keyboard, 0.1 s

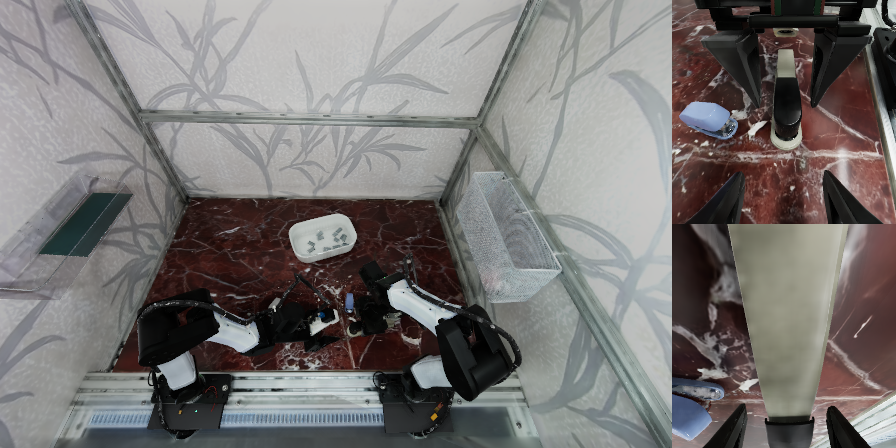R 103 860 299, -27 96 -8, 22 -2 -98, 55. L 12 852 280, 85 49 20, 24 -1 -97, 57. Camera 901, 2 78 63, 100 -3 0

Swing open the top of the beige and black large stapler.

L> x1
